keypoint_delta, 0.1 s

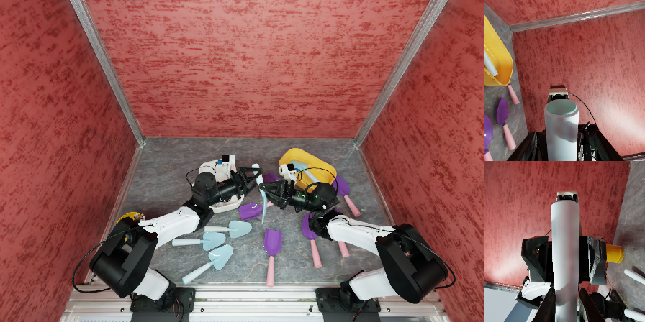R 78 626 399, -96 -11 25, -7 99 15, 19. L 65 617 441, 90 -7 43, -1 -99 -16, 51. Camera 887, 1 78 63, 100 -2 0

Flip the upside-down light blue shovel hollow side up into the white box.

R500500500499518503501482497 L500501501501498501500507501
